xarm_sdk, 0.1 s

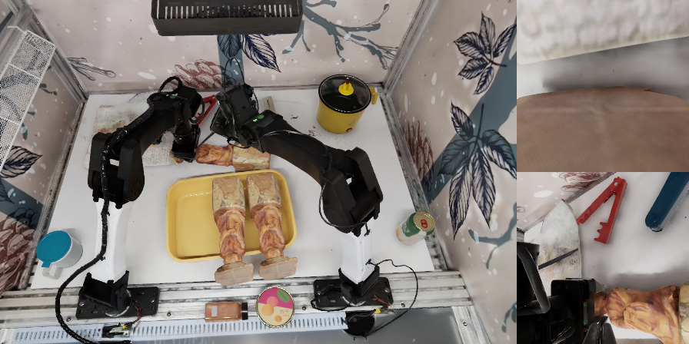R 439 32 181, 62 41 -67, -10 -80 -59, 1. L 449 145 31, 8 -1 -100, 99 -13 8, 53. Camera -129 -45 883, 50 -3 -86, -4 -100 1
right.set_servo_cartesian([438.8, 31.7, 180.9, -138.6, -26.9, -29.0])
right.set_gripper_position(11)
left.set_servo_cartesian([449.0, 145.1, 30.8, 175.3, -0.2, 82.3])
left.set_gripper_position(494)

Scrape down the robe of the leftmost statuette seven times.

right.set_servo_cartesian([438.7, 22.7, 161.8, -138.6, -27.0, -29.5])
right.set_gripper_position(0)
left.set_servo_cartesian([449.1, 145.1, 30.8, 175.4, -0.2, 82.3])
left.set_gripper_position(111)
